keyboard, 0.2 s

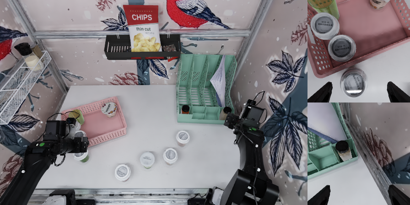R 410 689 457, 33 67 66, 89 0 -45, 85. L -360 734 369, 3 86 52, 100 -2 -2, 84. Camera 875, 0 76 64, 100 1 0

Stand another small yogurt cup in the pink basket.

L> a3 r2 s8 k2 q1
